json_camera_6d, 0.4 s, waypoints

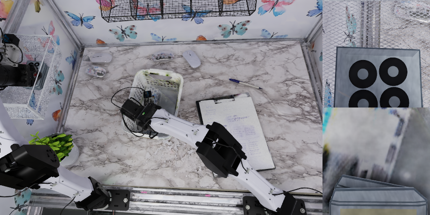R -36 51 900, 6 1 100, 99 -13 -6, 79. L -436 -109 693, 1 -17 99, 100 4 0, 57. Camera 854, -11 -41 -90
{"right": {"position": [-0.036, 0.051, 0.900], "rotation": [-0.129, -0.992, 0.019, 0.990, -0.130, -0.062], "gripper": 0.079}, "left": {"position": [-0.436, -0.109, 0.693], "rotation": [0.043, -0.985, -0.168, 0.999, 0.043, 0.001], "gripper": 0.057}}

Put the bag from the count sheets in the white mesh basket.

{"right": {"position": [-0.037, 0.050, 0.897], "rotation": [-0.120, -0.993, 0.009, 0.991, -0.120, -0.056], "gripper": 0.046}, "left": {"position": [-0.436, -0.109, 0.693], "rotation": [0.040, -0.985, -0.167, 0.999, 0.041, -0.001], "gripper": 0.072}}
